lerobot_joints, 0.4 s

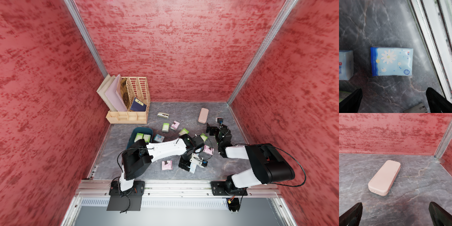R joints 7 91 21 54 10 0, 395 -289 117, 96 -7 -27, -5 -100 8, 90. L joints -65 113 84 -54 12 49, 135 -68 70, -14 -19 -97, -90 43 4, 88. Camera -50 58 797, 63 -1 -77, 0 -100 1
{"right_j1.pos": 6.6, "right_j2.pos": 90.9, "right_j3.pos": 20.9, "right_j4.pos": 54.1, "right_j5.pos": 9.5, "right_j6.pos": 0.0, "right_grip.pos": 100, "left_j1.pos": -64.7, "left_j2.pos": 112.8, "left_j3.pos": 84.5, "left_j4.pos": -54.3, "left_j5.pos": 12.2, "left_j6.pos": 48.8, "left_grip.pos": 98}

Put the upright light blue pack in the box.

{"right_j1.pos": 6.6, "right_j2.pos": 90.9, "right_j3.pos": 20.9, "right_j4.pos": 54.1, "right_j5.pos": 9.5, "right_j6.pos": 0.0, "right_grip.pos": 100, "left_j1.pos": -66.5, "left_j2.pos": 113.9, "left_j3.pos": 86.9, "left_j4.pos": -53.6, "left_j5.pos": 10.9, "left_j6.pos": 46.7, "left_grip.pos": 100}
